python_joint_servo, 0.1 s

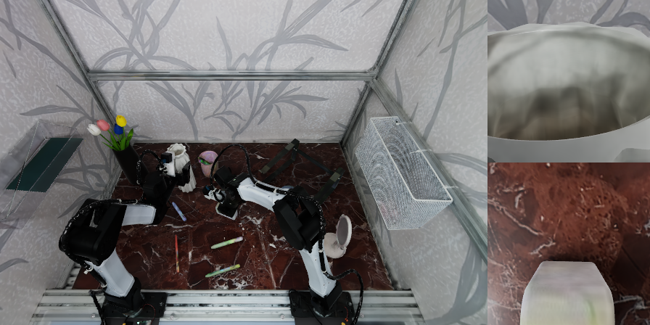R joints 42 121 89 -43 -7 -24, 329 18 41, 12 27 -96, 92 -40 1, 28. L joints -12 101 39 57 -1 0, 469 206 171, 97 -20 -10, -20 -98 0, 74. Camera -119 -54 885, 64 0 -77, 0 -100 0
right.servo_j([0.736, 2.111, 1.558, -0.745, -0.115, -0.423])
right.gripper.move(0.028)
left.servo_j([-0.202, 1.760, 0.686, 0.998, -0.021, 0.006])
left.gripper.move(0.074)

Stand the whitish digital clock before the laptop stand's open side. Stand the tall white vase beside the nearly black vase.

right.servo_j([0.724, 2.058, 1.630, -0.872, -0.115, -0.420])
right.gripper.move(0.000)
left.servo_j([-0.197, 1.636, 0.730, 0.795, 0.004, 0.008])
left.gripper.move(0.033)
